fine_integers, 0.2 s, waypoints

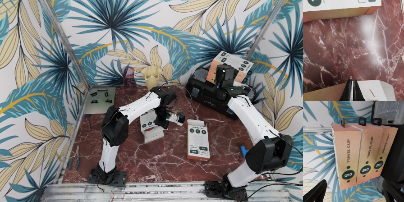R 485 -288 335, 81 -47 -34, -30 17 -94, 89. L 263 19 135, -21 -25 -95, -97 19 16, 2. Camera -135 55 883, 61 6 -79, 10 -100 0
48463,-28759,33479,-10940,18961,-13233,8876,26251,1851,13508,18113,-21577,846,185

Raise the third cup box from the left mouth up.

48440,-28791,33489,-10933,18973,-13252,8980,25493,2321,18582,17680,-18932,3151,0
